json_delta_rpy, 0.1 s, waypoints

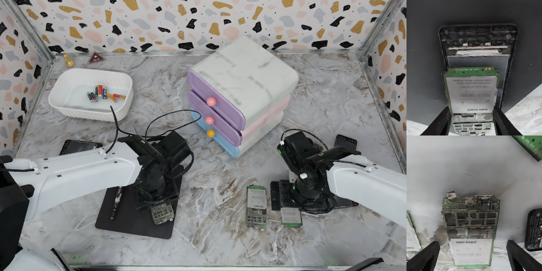R 194 -219 16, -1 -1 -100, -3 -100 1, 80. L 196 126 22, -4 3 -100, 38 -92 -4, 50. Camera 7 -5 697, 50 3 -87, 3 -100 -2

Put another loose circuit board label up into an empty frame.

{"right": {"position": {"x": -1.8, "y": 2.3, "z": -3.0}, "rotation": {"roll": 0.6, "pitch": -1.0, "yaw": 0.6}}, "left": {"position": {"x": 8.7, "y": -4.6, "z": 10.8}, "rotation": {"roll": -2.5, "pitch": -2.8, "yaw": 1.3}, "grip": 0.09}}
